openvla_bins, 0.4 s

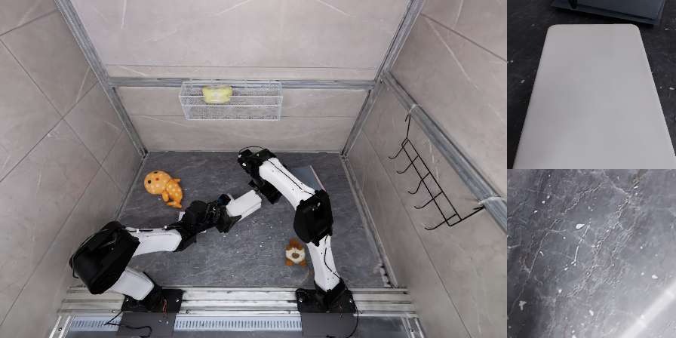R 63 102 894, 25 48 84, 68 53 -51, 90. L -81 174 876, 74 -17 65, 60 61 -52, 65. Camera 894, 1 -65 -76

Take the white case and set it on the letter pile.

159 137 121 126 105 101 255 81 133 128 127 129 128 69
